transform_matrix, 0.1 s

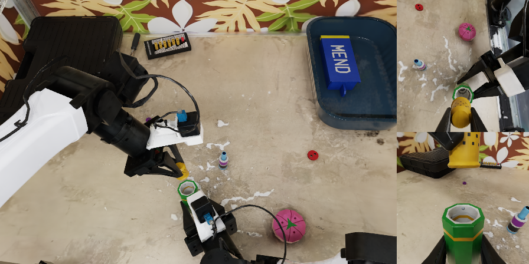R 186 63 79, 83 49 -26, 50 -86 1, 39. L 225 91 178, -19 -62 -76, -97 1 24, 23. Camera 18 24 703, 47 5 -88, 3 -100 -4
right matrix: 0.222 0.505 0.834 0.186 0.140 -0.863 0.485 0.063 0.965 0.009 -0.262 0.079; gripper: 0.039
left matrix: 0.142 -0.972 -0.188 0.225 -0.784 0.005 -0.620 0.091 0.604 0.236 -0.761 0.178; gripper: 0.023

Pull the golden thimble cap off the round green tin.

right matrix: 0.222 0.505 0.834 0.186 0.139 -0.863 0.485 0.063 0.965 0.008 -0.262 0.080; gripper: 0.028
left matrix: 0.114 -0.980 -0.164 0.235 -0.800 0.007 -0.600 0.123 0.589 0.200 -0.783 0.194; gripper: 0.012
